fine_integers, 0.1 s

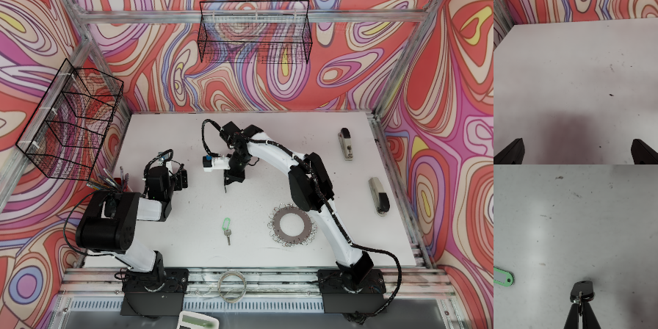R 329 93 73, -18 42 -89, 98 6 -17, 3. L 373 309 77, 88 13 -45, 10 -99 -10, 89. Camera -184 -1 937, 56 2 -83, 1 -100 -2
32858,9275,7270,-18852,-19230,-2507,256,37287,30931,7743,-25648,-442,-15649,8860

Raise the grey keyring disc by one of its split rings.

32994,8842,8497,-18803,-19154,-2955,0,37295,30930,7758,-25644,-441,-15656,8860
